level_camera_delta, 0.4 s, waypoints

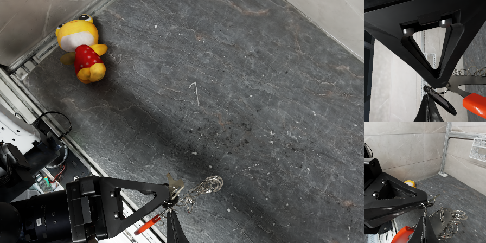R -10 378 -27, -23 19 95, 97 0 24, 1. L -31 368 7, 98 1 22, -2 100 1, 2. Camera 750, 0 97 26, 100 0 0

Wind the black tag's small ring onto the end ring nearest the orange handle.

R500500500500500500499 L500499494500503500498
